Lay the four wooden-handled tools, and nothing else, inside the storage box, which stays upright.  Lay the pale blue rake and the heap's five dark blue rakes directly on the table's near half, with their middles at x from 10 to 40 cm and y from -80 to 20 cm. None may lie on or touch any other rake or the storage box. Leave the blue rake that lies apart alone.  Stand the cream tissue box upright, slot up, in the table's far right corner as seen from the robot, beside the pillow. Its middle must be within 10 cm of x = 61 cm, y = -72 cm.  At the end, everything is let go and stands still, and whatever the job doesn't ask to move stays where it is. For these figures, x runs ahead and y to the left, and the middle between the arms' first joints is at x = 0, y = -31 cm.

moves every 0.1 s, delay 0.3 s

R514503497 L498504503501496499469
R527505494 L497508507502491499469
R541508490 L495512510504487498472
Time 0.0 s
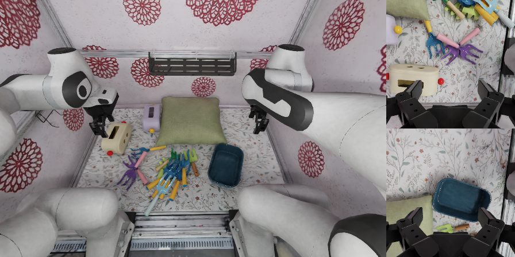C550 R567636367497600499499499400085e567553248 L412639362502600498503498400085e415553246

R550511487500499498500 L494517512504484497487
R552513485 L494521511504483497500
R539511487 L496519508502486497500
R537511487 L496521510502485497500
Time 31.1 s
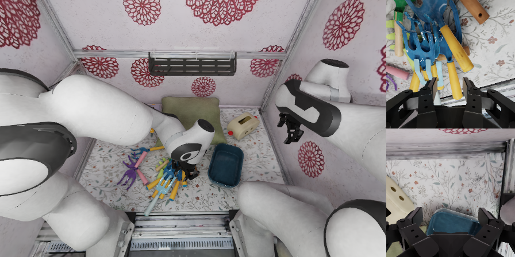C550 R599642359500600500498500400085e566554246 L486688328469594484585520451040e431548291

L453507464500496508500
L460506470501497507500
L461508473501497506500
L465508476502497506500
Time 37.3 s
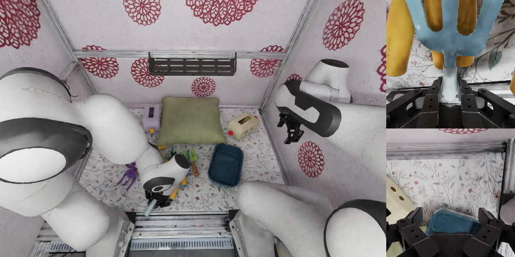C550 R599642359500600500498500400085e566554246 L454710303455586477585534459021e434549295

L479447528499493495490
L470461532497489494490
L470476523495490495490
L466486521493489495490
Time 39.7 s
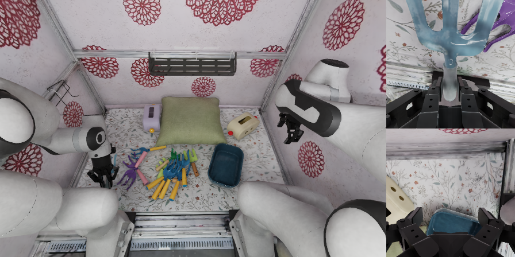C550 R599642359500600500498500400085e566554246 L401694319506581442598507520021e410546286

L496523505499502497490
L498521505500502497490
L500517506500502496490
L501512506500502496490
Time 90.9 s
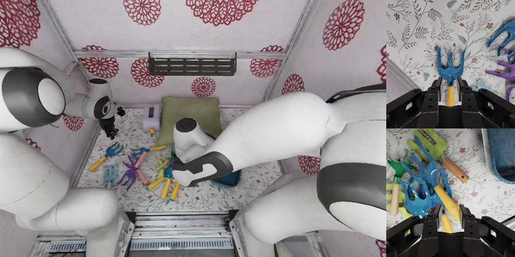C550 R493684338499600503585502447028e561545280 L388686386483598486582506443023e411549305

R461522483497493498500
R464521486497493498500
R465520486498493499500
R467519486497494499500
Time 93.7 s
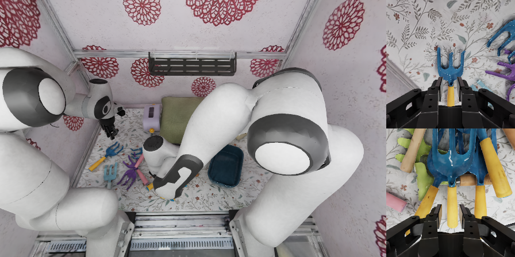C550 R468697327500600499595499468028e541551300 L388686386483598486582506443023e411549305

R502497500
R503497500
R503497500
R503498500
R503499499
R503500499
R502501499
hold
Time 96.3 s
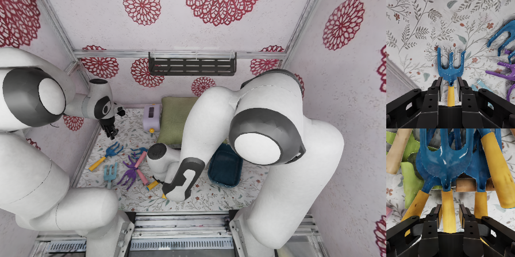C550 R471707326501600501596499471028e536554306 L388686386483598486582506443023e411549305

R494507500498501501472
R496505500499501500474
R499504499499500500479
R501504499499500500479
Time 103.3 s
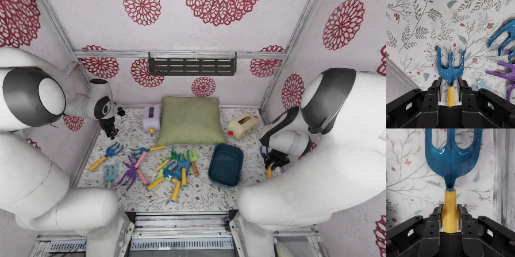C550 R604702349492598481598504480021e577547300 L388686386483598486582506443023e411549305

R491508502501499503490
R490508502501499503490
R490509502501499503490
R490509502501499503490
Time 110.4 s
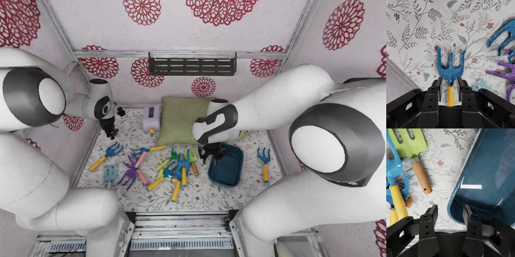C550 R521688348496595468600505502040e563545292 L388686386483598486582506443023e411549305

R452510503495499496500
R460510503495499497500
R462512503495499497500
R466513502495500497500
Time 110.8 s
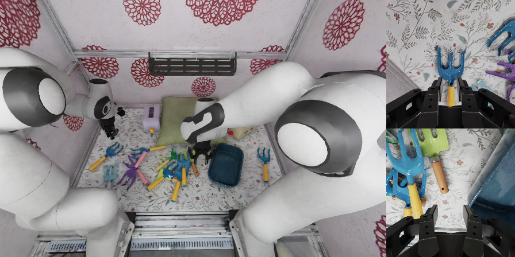C550 R510687348498594465600503505040e558546296 L388686386483598486582506443023e411549305

R468513502496500497500
R470512502496500497500
R473511501497501497500
R477511501497501497500
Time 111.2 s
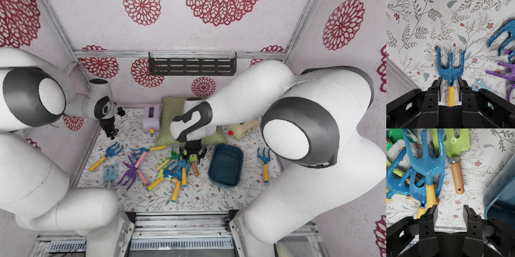C550 R501688348500593463600503507040e553548301 L388686386483598486582506443023e411549305

R481512501497501497500
R483513501497501497500
R484514501497502497500
R484515501497502497500
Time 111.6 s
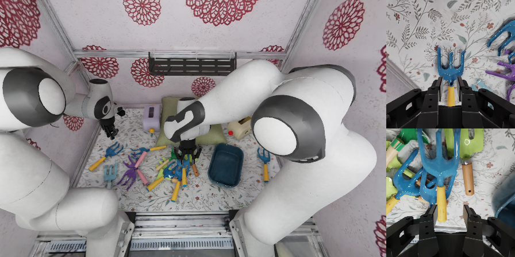C550 R495689348501592462600503509040e550549304 L388686386483598486582506443023e411549305

R485515500498502497500
R487514500498501497500
R489512500498502497500
R490511501498502497500
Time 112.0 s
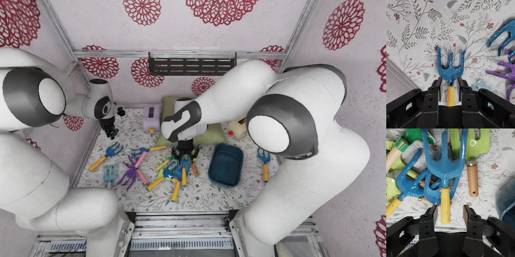C550 R493690348502592461600502509040e548550306 L388686386483598486582506443023e411549305

R491510501499502497500
R492509501499502498500
R492509500499502498500
R493509501
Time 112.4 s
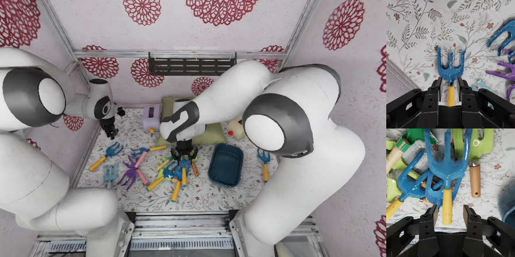C550 R492691348502592460600502509040e547551307 L388686386483598486582506443023e411549305

R495507501
R498505502
R500502502
R502499502
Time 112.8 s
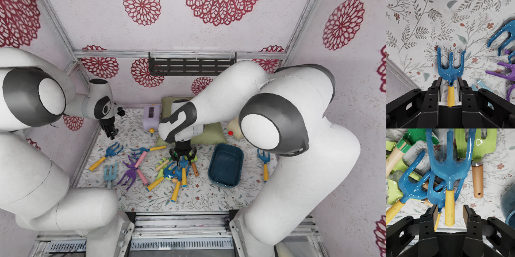C550 R490692347503591460600500508040e545552308 L388686386483598486582506443023e411549305

R502497501
R501497500
R501497499
R501497499
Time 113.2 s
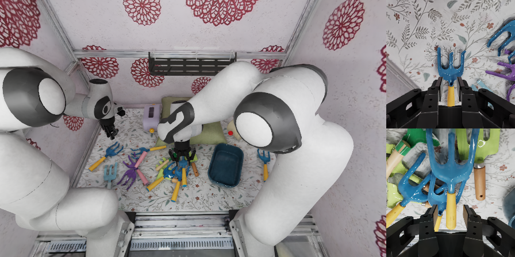C550 R489694348503591459600500507040e544553310 L388686386483598486582506443023e411549305

R501497499
R501497500
R501497500
R501498499
R502499499
R502500498
R502501498
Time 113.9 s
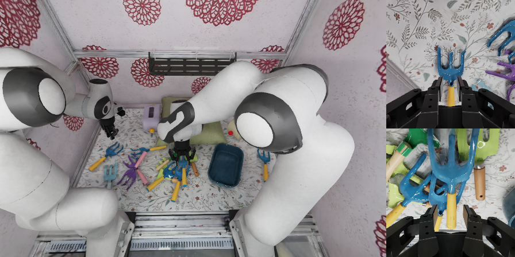C550 R489693348503591459600500508040e544552310 L388686386483598486582506443023e411549305

R502501498
hold
hold
hold
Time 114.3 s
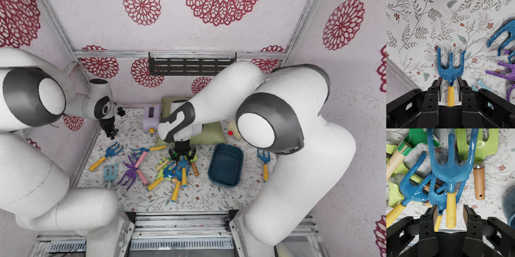C550 R489693348503591460600500508040e544552309 L388686386483598486582506443023e411549305

hold
R499508497
R499517493
R499522491
R498525490
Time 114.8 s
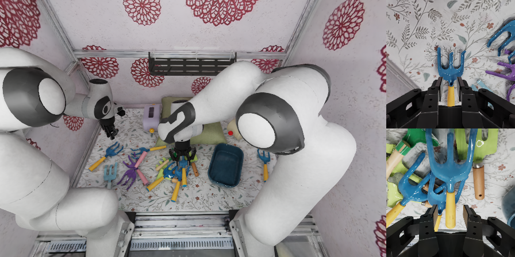C550 R490693348503591460600500507040e544552309 L388686386483598486582506443023e411549305

R497524492
R496523494
R496521495
R496520495
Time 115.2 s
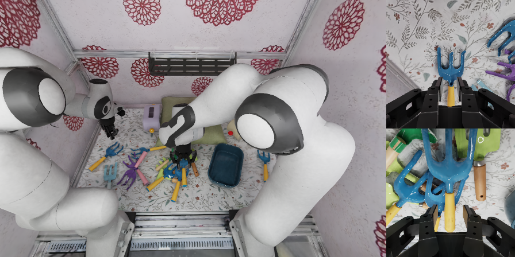C550 R490697346502592461600500507040e544552310 L388686386483598486582506443023e411549305

R496516497
R495513498
R495510499
R495508499
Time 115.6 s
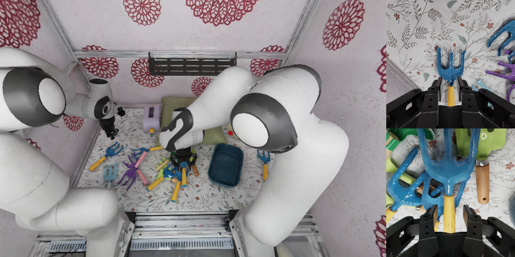C550 R491701344503592461600500507040e542554311 L388686386483598486582506443023e411549305

R495508499
R495508499
R495507500498499500460
R496506501499499499460
R496504503499500500462
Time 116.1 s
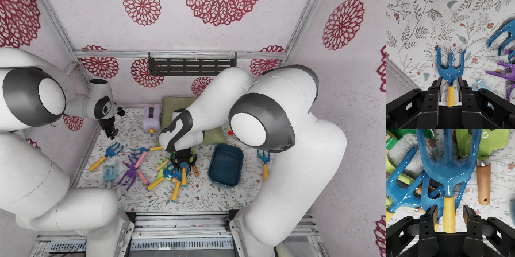C550 R491702344503592461600500507040e541554312 L388686386483598486582506443023e411549305

R497501504499500500477
R499501503499500500481
R500501501499500500481
R501500501499500499481
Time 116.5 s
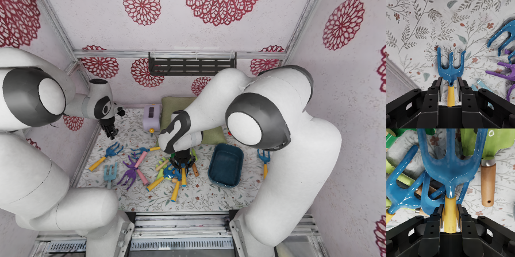C550 R490703343503592460600500508019e540555313 L388686386483598486582506443023e411549305

hold
hold
hold
hold
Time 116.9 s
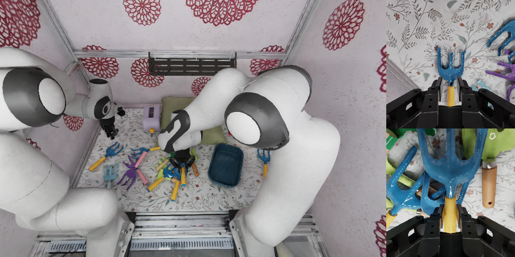C550 R489704344503591460600500508019e540555314 L388686386483598486582506443023e411549305

R502489499
R502477499
R505458500
R508440501502500500490
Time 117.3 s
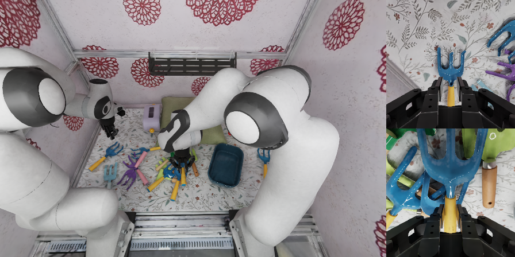C550 R489704344503591459600500508019e540555314 L388686386483598486582506443023e411549305

R523441504504501501490
R538450506506501502490
R552463505506502502490
R547477500505501501490
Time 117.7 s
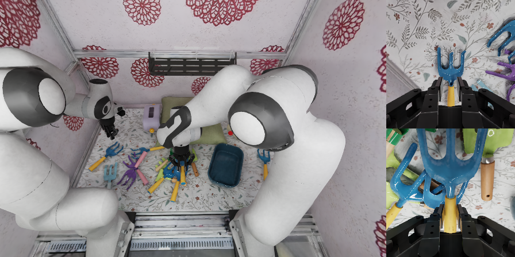C550 R489697344503590456600501508019e543554311 L388686386483598486582506443023e411549305

R550485499504500501490
R550489499504499501490
R553490501505499502490
R543490500505500502490
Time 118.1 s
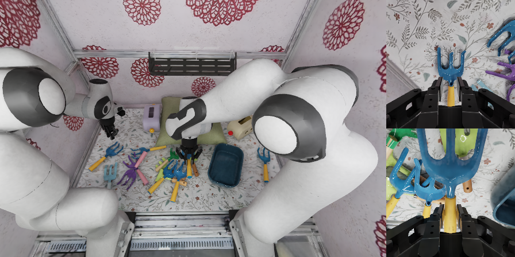C550 R498688348500591459600503506019e551549303 L388686386483598486582506443023e411549305

R544490501506500503490
R546490501506500503490
R551491502507500503490
R542491500506500502490
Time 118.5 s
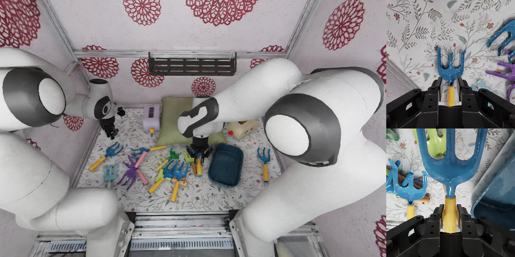C550 R511687349498591460600504505019e556547300 L388686386483598486582506443023e411549305

R543491500506500502490
R544492501506499503490
R548492502507499503490
R539493500506500503490
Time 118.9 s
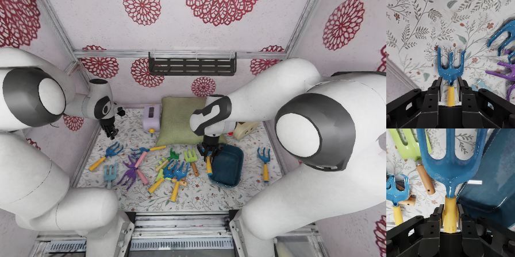C550 R523687351496592462600506504019e561546297 L388686386483598486582506443023e411549305

R540493499506500503490
R541493500506500502490
R546493501507500502490
R537493499506500502490
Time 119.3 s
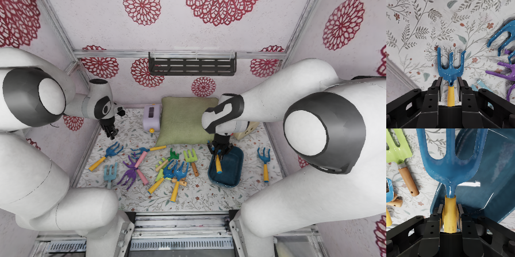C550 R535687354493593464600509503019e564545294 L388686386483598486582506443023e411549305

R538493499506500503490
R539493499506499503490
R544494500507499503490
R535494499506500502490
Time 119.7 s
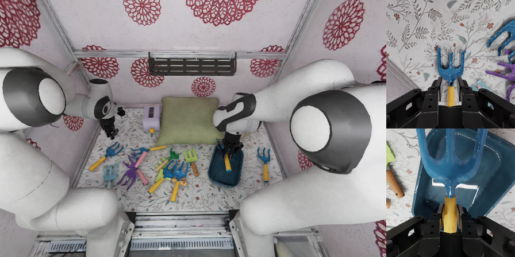C550 R547686356491594466599510503019e567545292 L388686386483598486582506443023e411549305

R535495499506500502490
R536495499506500502490
R541496501506499502490
R533495500506499502490
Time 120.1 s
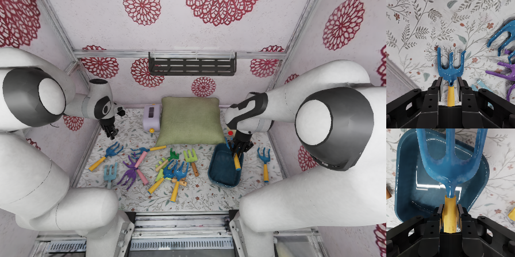C550 R559686358489594468599512502019e570545291 L388686386483598486582506443023e411549305

R534498501505500502490
R535501503505500502490
R540505505505499502490
R533505504504499501490
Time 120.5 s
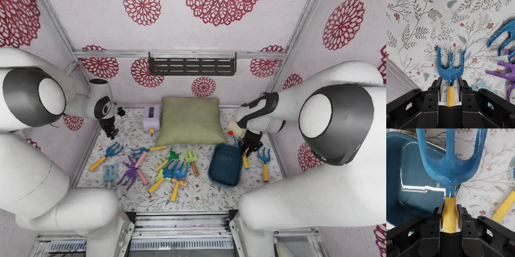C550 R570687359487595471599514502019e572545291 L388686386483598486582506443023e411549305

R528518504503499500490
R522530503
R518538503
R511532502
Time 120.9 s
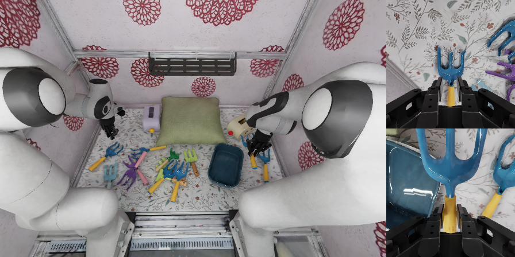C550 R581687360484595475599517501019e573546292 L388686386483598486582506443023e411549305

R506530502
R502526503
R498522504
R496519504
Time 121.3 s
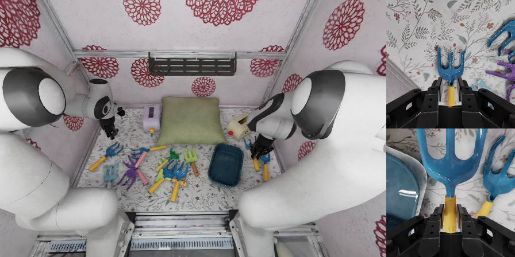C550 R586697360485596475599516502019e573547302 L388686386483598486582506443023e411549305

R495516504
R495511504
R495509504
R495507504503500501490
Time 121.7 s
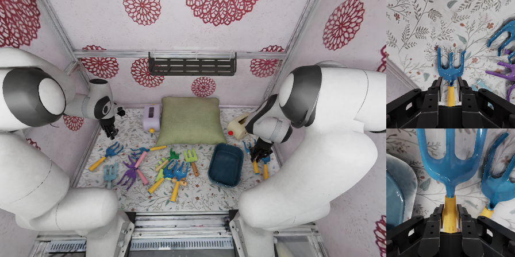C550 R588704360485596475599516502019e572550311 L388686386483598486582506443023e411549305

R495507504503500501490
R496508504
R497508503
R497506503
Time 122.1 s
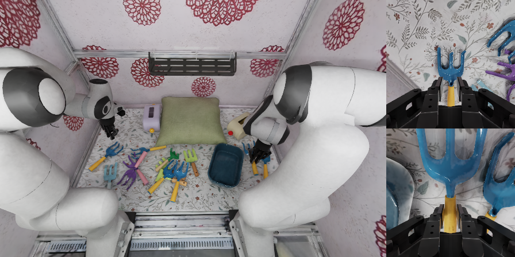C550 R587707361485596475599516502019e571551315 L388686386483598486582506443023e411549305

R498503503
R498500503
R498499503
R498499503
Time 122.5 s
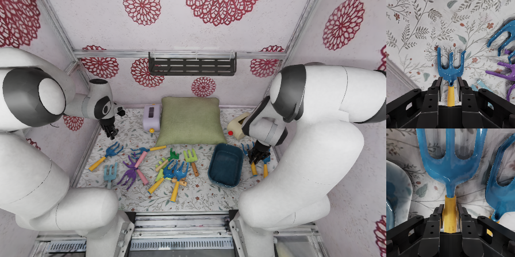C550 R587710361485596475599516502019e570552318 L388686386483598486582506443023e411549305

R498499503
R498499502502500500515
R498499501502500500515
R498499500501500500515
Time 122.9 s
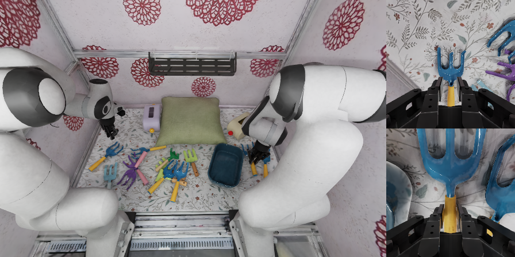C550 R587710361485596475599516502019e570552318 L388686386483598486582506443023e411549305

R497499499501500500507
R497499497
R498499497
R498499497
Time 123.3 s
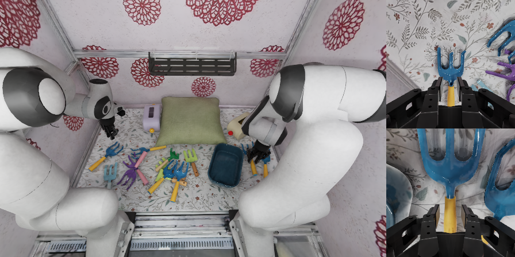C550 R587710362485596477599516503034e570552318 L388686386483598486582506443023e411549305

R498498498
R498498500
R498497500
R499497501
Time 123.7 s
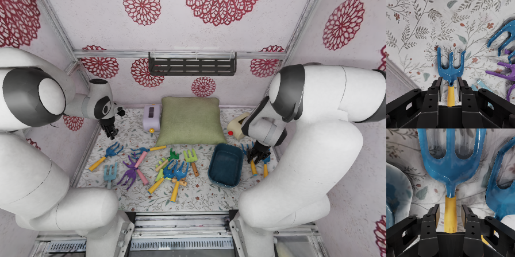C550 R587710361485596477599516503034e570552318 L388686386483598486582506443023e411549305

R499497501
R500497500
R500498499
hold
hold
